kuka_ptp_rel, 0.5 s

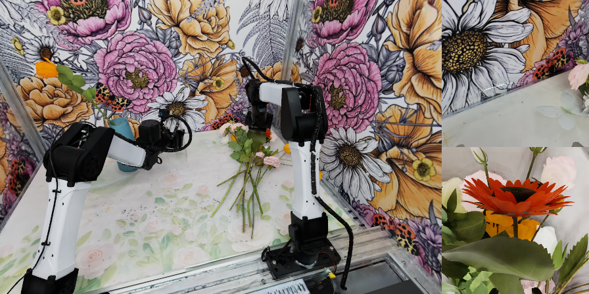R joints -1 117 102 -52 14 28, 483 -354 135, 38 -25 -89, -53 -85 1, 23. L joints -30 129 79 42 0 0, 546 -9 152, 86 -49 -14, -50 -87 -1, 72. Camera -284 7 633, 80 -20 -57, -25 -97 0

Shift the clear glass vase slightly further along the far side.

R: GRIP(24.5)
L: PTP_REL {A1 0.08, A2 2.99, A3 9.23, A4 -7.41, A5 -0.12, A6 -0.31}
L: GRIP(31.0)
